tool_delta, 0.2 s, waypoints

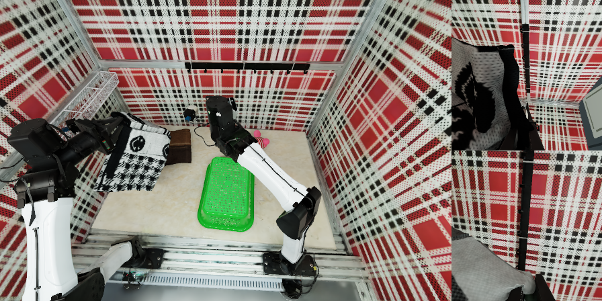R -31 393 544, -7 7 99, -7 -100 7, 9. L -324 365 399, 44 11 89, 3 -99 10, 9. Camera 862, 0 79 62, 100 0 0

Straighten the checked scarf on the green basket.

R475481489528491488491 L500500500500500500491
